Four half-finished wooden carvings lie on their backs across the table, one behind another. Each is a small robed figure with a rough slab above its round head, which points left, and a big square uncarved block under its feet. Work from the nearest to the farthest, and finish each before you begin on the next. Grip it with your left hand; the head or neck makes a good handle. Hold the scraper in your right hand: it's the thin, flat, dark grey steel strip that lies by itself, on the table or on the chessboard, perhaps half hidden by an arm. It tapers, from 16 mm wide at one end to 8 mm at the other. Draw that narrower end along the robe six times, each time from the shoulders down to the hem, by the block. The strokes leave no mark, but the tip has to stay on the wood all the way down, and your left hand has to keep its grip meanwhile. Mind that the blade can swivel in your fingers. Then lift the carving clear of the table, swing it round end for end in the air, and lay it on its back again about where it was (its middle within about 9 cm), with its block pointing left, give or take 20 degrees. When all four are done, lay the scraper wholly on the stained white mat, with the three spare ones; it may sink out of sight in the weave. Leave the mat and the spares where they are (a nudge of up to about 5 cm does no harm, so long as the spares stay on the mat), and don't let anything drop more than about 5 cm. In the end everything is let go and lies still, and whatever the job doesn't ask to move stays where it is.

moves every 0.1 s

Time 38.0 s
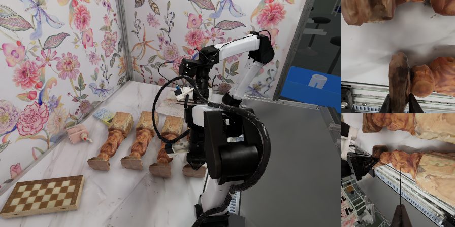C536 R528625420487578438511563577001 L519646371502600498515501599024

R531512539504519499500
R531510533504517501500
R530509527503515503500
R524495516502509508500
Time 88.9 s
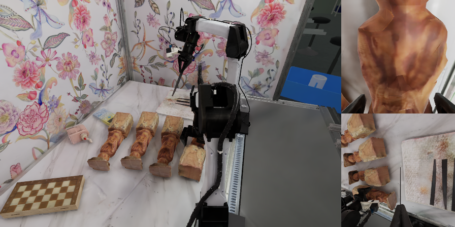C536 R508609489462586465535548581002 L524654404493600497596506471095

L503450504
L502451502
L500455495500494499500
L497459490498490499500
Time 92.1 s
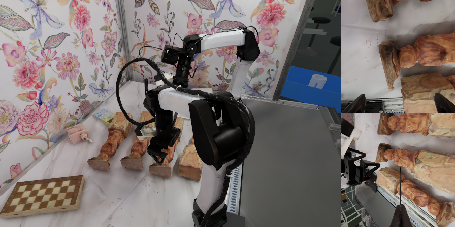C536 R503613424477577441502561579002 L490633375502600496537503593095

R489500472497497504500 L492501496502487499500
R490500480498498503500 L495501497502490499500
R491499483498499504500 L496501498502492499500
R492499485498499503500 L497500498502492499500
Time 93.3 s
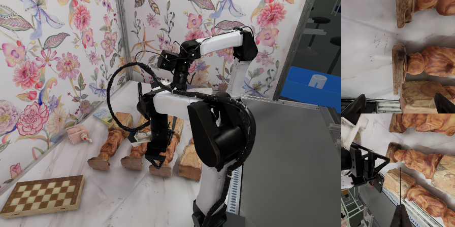C536 R501615413480575437498564577002 L487634372502600497521502598095

R495498494499499503500
R494497495499499504500
R495497496499499504500
R495497496499499504500
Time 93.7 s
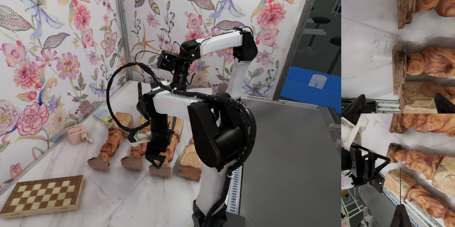C536 R500615412479575437498564577002 L487634372502600498520502598095

R496498496500499503500
R497499497
R498499499
hold
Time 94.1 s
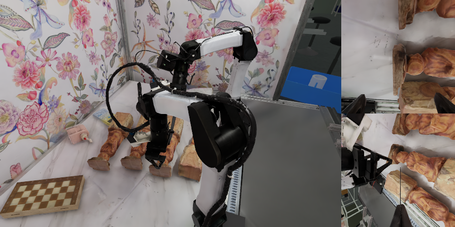C536 R500614411478574436496565576002 L487634372502600498519501598095

hold
hold
R494506497501500499500 L499508500500501500460
R489511492501499497500 L498517500500501500460
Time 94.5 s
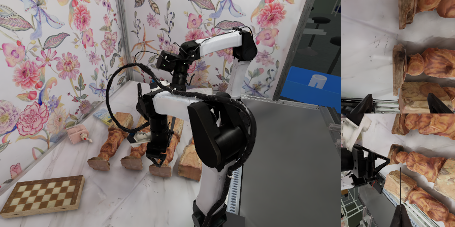C536 R499615411479574436496564576002 L487635372503600498519501598066

R485515489501499496500 L498523500500502499476
R485512489501499496500 L497522502
R487507491 L496520504
R491501494501500499500 L497515505
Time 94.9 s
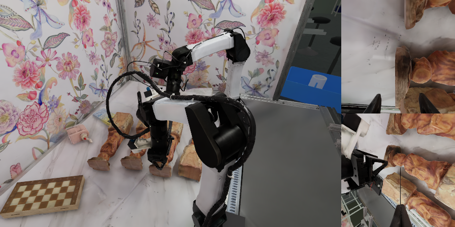C536 R495621408484576437499564577002 L487640371503600499518501598053

R493501495 L497513504
R494501496 L498512503
R494504496501500499500 L499512502498503500500
R494504496501500498500 L500513501498503499500
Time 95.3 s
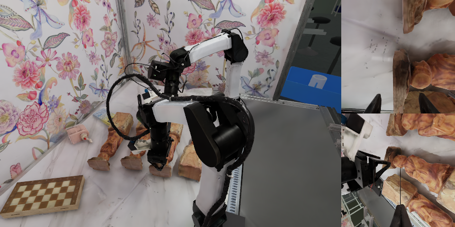C536 R493622406486576437499563577002 L486643371503600500518500598053

R493504496 L499512501498502499500
R494503496501500498500 L500512500498502499500
R496501497 L500510501498502499500
R498499498 L500508500498503499500
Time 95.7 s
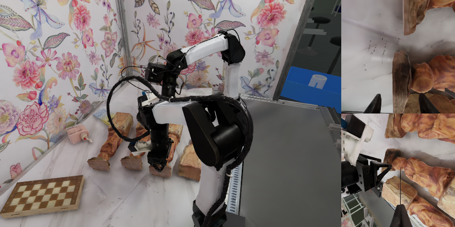C536 R491624405487577437500563578002 L486644372503600500518500598053

L500507501498502499500
L500506500498502499500
L500506500498502499500
L501506499497502499500
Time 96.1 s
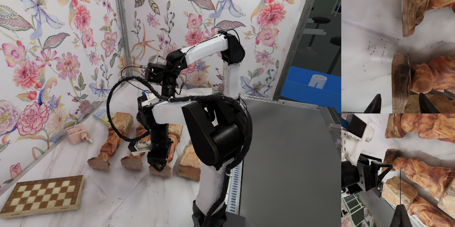C536 R491624405487577437500563577002 L486645372503600499519500598053

L500505499498502499500
L500503500
hold
hold
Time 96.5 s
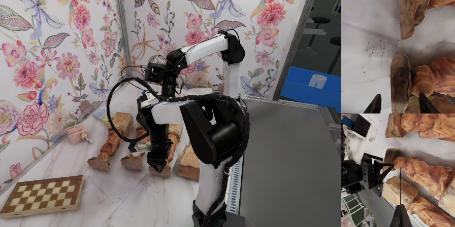C536 R492624405487577438501563578002 L486646372503600499520501598053

hold
hold
hold
hold
L500500500500500500460
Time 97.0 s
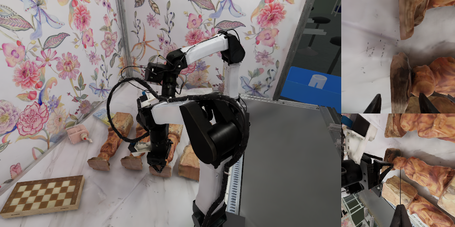C536 R492624405487577438501563578002 L486646372503600499520501598043

L500500500500500500460
L500500499499500500467
L500500499499500500477
L500500499499500500477
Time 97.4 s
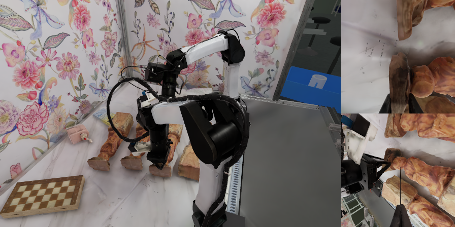C536 R492624405487577438501563578002 L486646372503600499520500598024

L500500499499500500477
R501499500
R502499501500501501500
R501507503501502498500
R500516506502503496500
R503517515502504495500
R506517523502506495500
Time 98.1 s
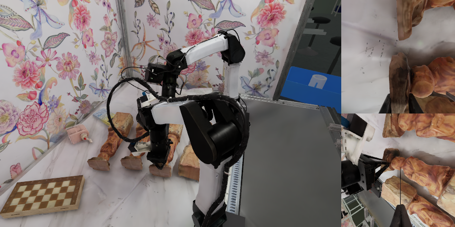C536 R492625406488578439503562578002 L486646372503600499520500598024

R513514533501509495500
R516506541501512498500
R522504548502514498500
R523506550503515498500
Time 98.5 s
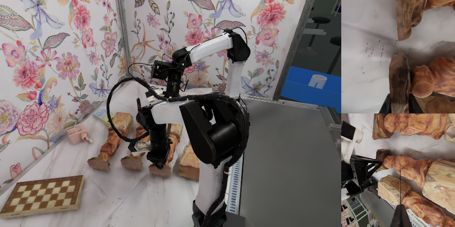C536 R495625417481577439512564576001 L486646372503600499520500598024

R524508547503515498500
R526509544503514497500
R525506536502512499500
R523502529502510500500
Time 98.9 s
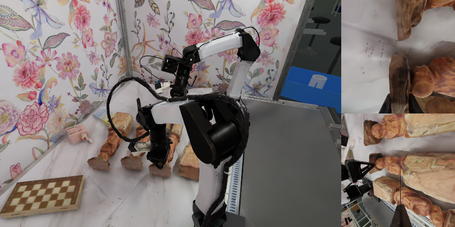C536 R501624429472577442522564574001 L486646372503600499520500598024

R520489515501505506500
R518479505502501510500
R505484487501495507500
R493493474501490502500
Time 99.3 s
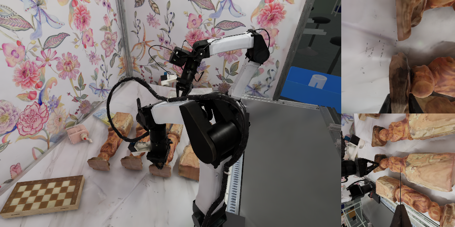C536 R504618430464574443516565575001 L486646372503600499520500598024

R485502470501488497500
R480505468501489496500
R481505468501490497500
R481505465501489498500
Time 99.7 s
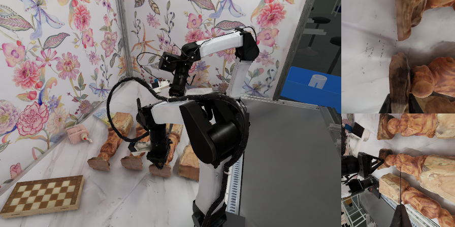C536 R498619418476576440508563577001 L486646372503600499520500598024

R481509465501490497500
R480513465501490496500
R484513471501492497500
R489517485501496495500
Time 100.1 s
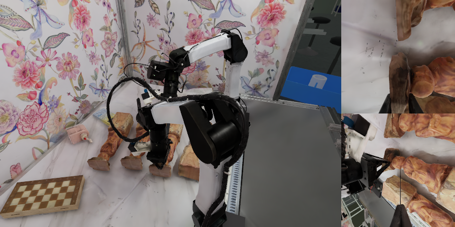C536 R493623406486578439502562578002 L486646372503600499520500598024

R495521499501500494500
R500517513501503495500
R505513522501505496500
R512508533501509497500
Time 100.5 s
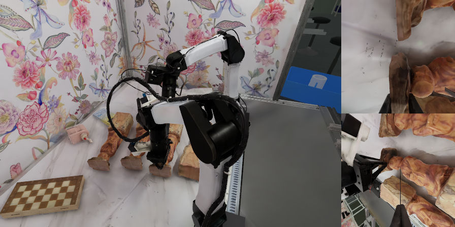C536 R492626407488578438505563578001 L486646372503600499520500598024

R518505543501511498500
R522504549502513498500
R523506549503514498500
R525508546503514498500
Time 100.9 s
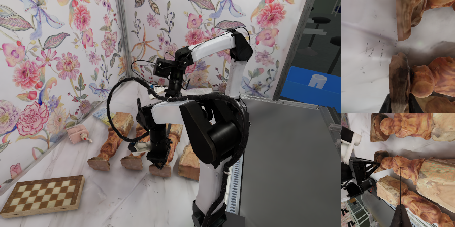C536 R496625421478577440515564576001 L486646372503600499520500598024

R527508544503514498500
R525506537502512499500
R523502529502510501500
R520490514501504506500
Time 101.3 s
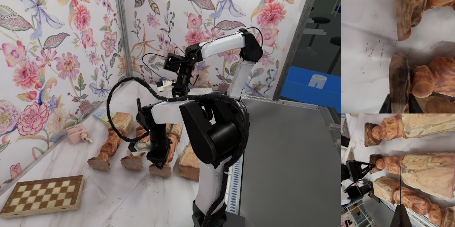C536 R502623431469576443522564574001 L486646372503600499520500598024

R518480504502501510500
R505484487501494506500
R493492475501490502500
R485501470501488497500
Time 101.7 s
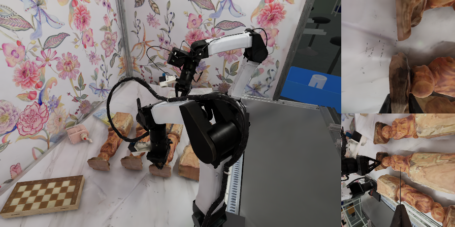C536 R503618426468575442514564575001 L486646372503600499520500598024

R481506468501489497500
R481506468501489497500
R481505465501489498500
R479508464501489498500
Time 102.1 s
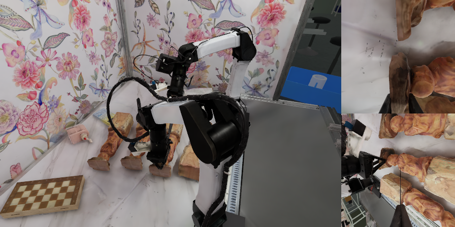C536 R497620414479576439506563577002 L486646372503600499520500598024

R480512465501490497500
R483513471501492497500
R489517486501496496500
R494521499502499495500
